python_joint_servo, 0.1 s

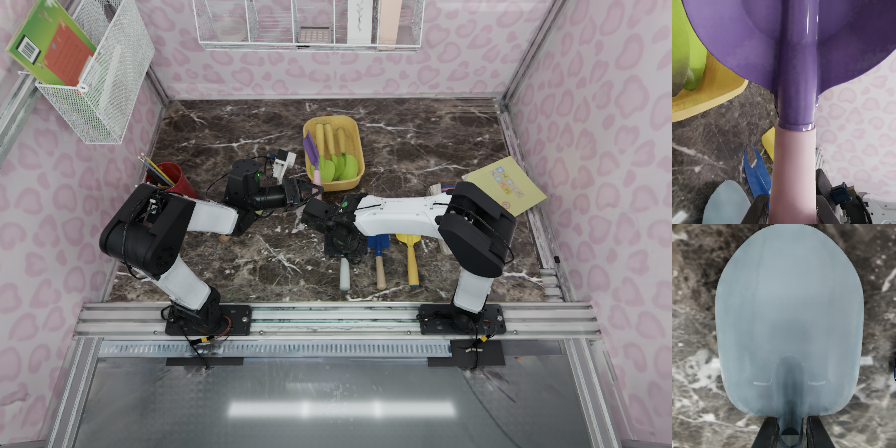R joints 63 102 64 -47 8 64, 171 -27 33, 16 1 -99, -3 -100 -1, 18. L joints -23 92 29 44 50 -54, 291 42 128, 26 -94 -21, -28 -28 92, 23. Camera -185 -8 877, 46 0 -89, 0 -100 -1
right.servo_j([1.092, 1.780, 1.119, -0.822, 0.143, 1.117])
right.gripper.move(0.018)
left.servo_j([-0.399, 1.610, 0.509, 0.772, 0.867, -0.947])
left.gripper.move(0.023)

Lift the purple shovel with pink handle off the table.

right.servo_j([1.094, 1.815, 1.105, -0.773, 0.180, 1.108])
right.gripper.move(0.000)
left.gripper.move(0.000)
